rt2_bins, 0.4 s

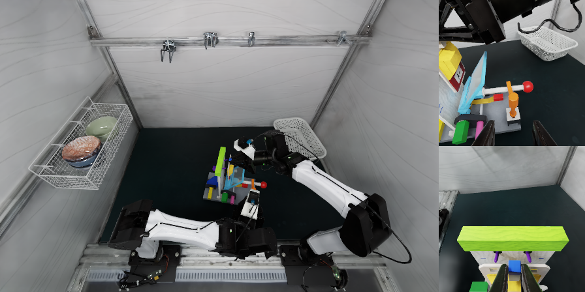R 292 -13 265, 18 91 -38, 98 -19 1, 12. L 139 -76 218, 90 -30 -31, -32 -95 0, 39. Camera -134 37 862, 65 1 -76, 0 -100 -1

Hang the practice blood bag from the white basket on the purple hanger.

0 128 128 128 128 128 128 255 128 128 128 128 128 128 150
